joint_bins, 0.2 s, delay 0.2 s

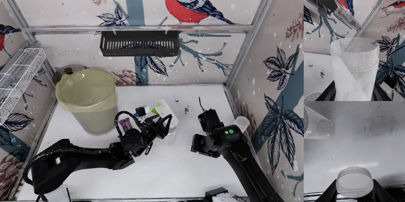R joints 14 59 60 -74 0 28, 195 -256 175, 29 7 -96, -22 -97 -14, 55. L joints -60 102 53 57 -17 -34, 300 -113 265, 74 -66 14, -60 -54 59, 54. Camera -128 -56 873, 65 0 -76, -1 -100 -1

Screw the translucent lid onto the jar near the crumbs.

128 128 128 128 128 128 108 112 155 134 140 108 152 109
